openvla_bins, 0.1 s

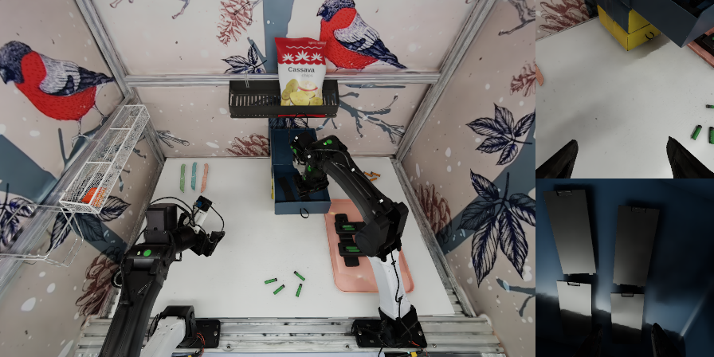R 131 49 855, -6 51 86, 94 -25 22, 45. L -171 149 741, 44 -7 89, 82 43 -37, 80. Camera 880, -1 -64 -77

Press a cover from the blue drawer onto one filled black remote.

128 128 128 128 128 128 122 128 128 128 128 128 128 215
